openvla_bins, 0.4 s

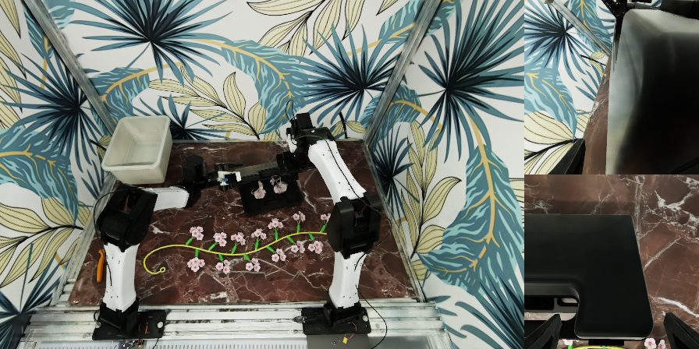R 112 -27 893, -11 27 96, 97 -19 17, 94. L -79 -8 951, 88 -22 41, 18 97 13, 49. Camera 880, 1 -60 -80

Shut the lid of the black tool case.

128 128 128 128 128 128 255 128 128 128 128 128 128 136
